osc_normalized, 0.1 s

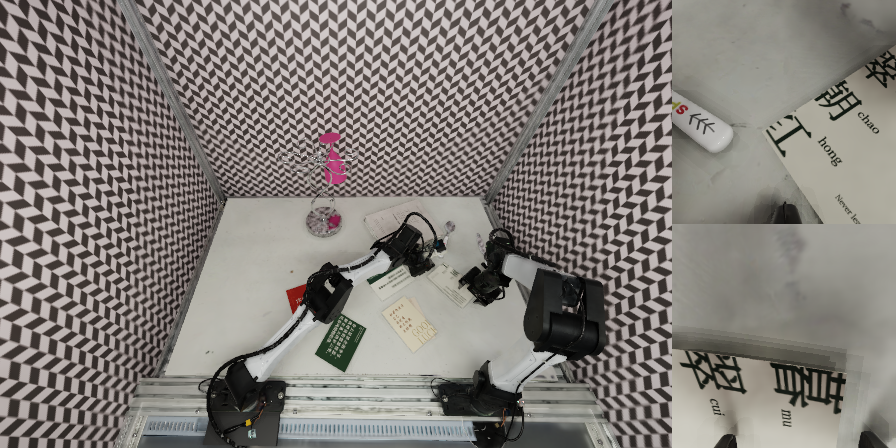R 296 -361 18, 12 9 -99, -76 -63 -15, 55. L 402 -260 15, 10 -81 -58, -99 -12 0, 0. Camera -99 52 871, 63 3 -78, 2 -100 -2

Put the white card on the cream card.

[-0.002, 0.007, -0.010, 0.006, 0.011, -0.009, -0.18, 0.000, 0.002, -0.019, 0.000, 0.000, 0.000, 1.00]
